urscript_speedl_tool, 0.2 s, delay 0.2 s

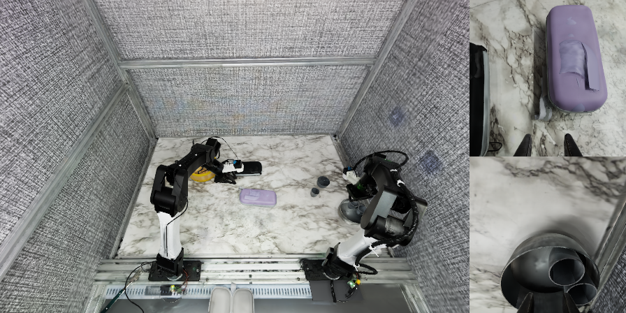R 508 792 405, 5 100 2, 98 -6 18, 23. L -21 787 508, 68 72 -11, -13 -3 -99, 26. Camera 885, -2 77 64, 100 2 0

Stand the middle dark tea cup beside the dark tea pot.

speedl(in_tool([-0.008, 0.004, 0.048, 0.00, 0.00, 0.00]), a=5) # right
rq_move(192) # right
speedl(in_tool([0.000, 0.000, 0.000, 0.00, 0.00, 0.00]), a=5) # left
rq_move(182) # left
